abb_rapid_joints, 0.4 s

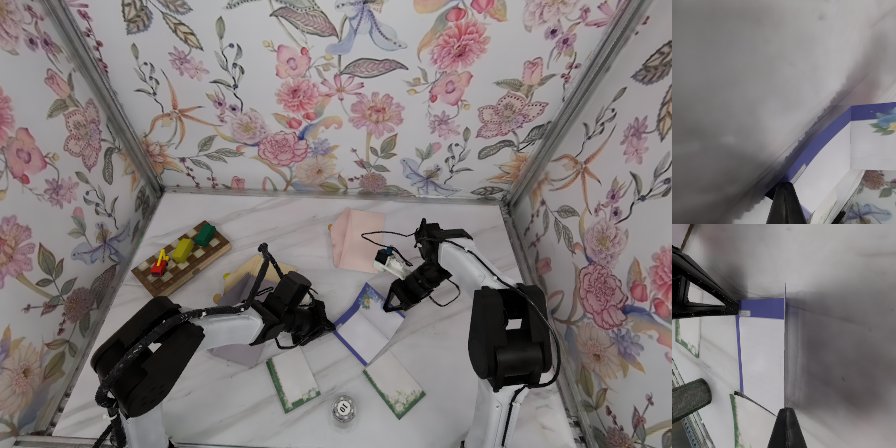R joints 8 118 88 -69 -36 -35, 338 -154 70, -20 56 -80, 59 -59 -56, 1. L joints -37 110 54 4 26 -66, 302 -17 17, 18 -68 -71, 26 -67 70, 0. Camera -41 -37 861, 62 2 -78, 5 -100 1
T_ROB_R: MoveAbsJ [8.0,118.3,88.4,-68.6,-35.6,-34.7], vmax, fine, tool0;
T_ROB_R: g_MoveTo 1.0;
T_ROB_L: MoveAbsJ [-37.5,110.4,54.3,4.0,26.0,-66.1], vmax, fine, tool0;
T_ROB_L: g_MoveTo 0.0;

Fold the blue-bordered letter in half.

T_ROB_R: MoveAbsJ [7.8,118.1,86.7,-64.1,-35.6,-33.6], vmax, fine, tool0;
T_ROB_R: g_MoveTo 0.0;
T_ROB_L: MoveAbsJ [-37.8,110.3,54.3,11.5,27.3,-67.4], vmax, fine, tool0;
